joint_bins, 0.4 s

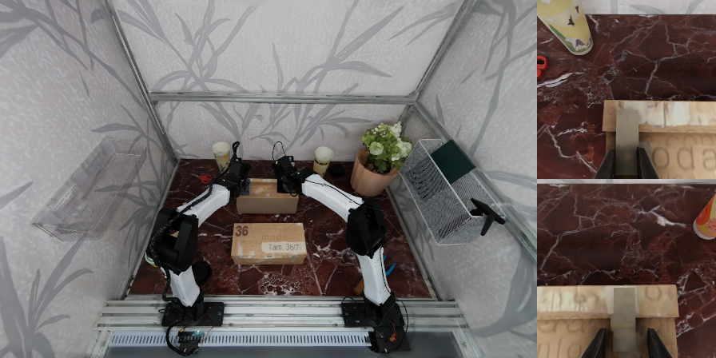R joints 37 123 108 -45 23 32, 460 -33 141, 61 -3 -79, -2 -100 2, 33. L joints -21 101 75 -22 -14 -15, 457 176 141, 68 0 -74, -1 -100 0, 16. Camera -139 61 879, 65 -1 -76, 0 -100 1

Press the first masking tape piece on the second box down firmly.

128 127 127 130 129 128 34 127 128 128 129 126 128 33
